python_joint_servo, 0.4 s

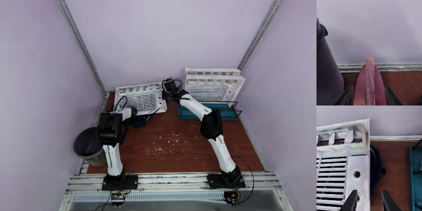R joints 34 139 130 -33 13 24, 564 16 154, 72 20 -66, 12 -98 -17, 33. L joints -7 115 72 -60 -74 -104, 338 427 118, 4 96 -28, 100 -4 0, 41. Camera -116 77 861, 63 0 -78, -1 -100 -1
right.servo_j([0.588, 2.426, 2.274, -0.584, 0.228, 0.421])
right.gripper.move(0.033)
left.servo_j([-0.120, 2.013, 1.257, -1.052, -1.286, -1.822])
left.gripper.move(0.041)

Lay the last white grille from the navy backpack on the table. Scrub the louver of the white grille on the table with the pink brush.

right.servo_j([0.591, 2.482, 2.311, -0.576, 0.231, 0.422])
right.gripper.move(0.034)
left.servo_j([-0.090, 2.025, 1.198, -0.872, -1.291, -1.710])
left.gripper.move(0.042)
